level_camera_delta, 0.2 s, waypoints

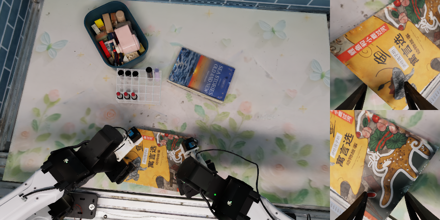R 70 705 -29, -31 93 19, 91 23 35, 66. L -118 706 7, 40 92 3, 66 -26 -71, 66. Camera 750, 0 97 23, 100 0 0

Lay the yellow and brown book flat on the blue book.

R518464505508480516499 L586464512504497485500
